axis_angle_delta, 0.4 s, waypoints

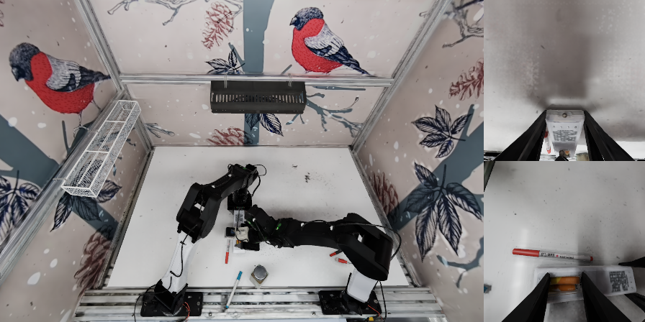R 209 83 38, 13 63 -77, 99 0 17, 42. L 339 77 15, -14 2 -99, -1 -100 -2, 49. Camera -99 85 884, 64 -2 -76, -1 -100 2

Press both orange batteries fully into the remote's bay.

right position: -0.2 -0.2 0.1; rotation: -0.44 0.66 0.61 0.8; gripper: 3.5
left position: 0.9 -1.0 -0.6; rotation: -0.58 -0.82 0.00 3.0; gripper: 0.6
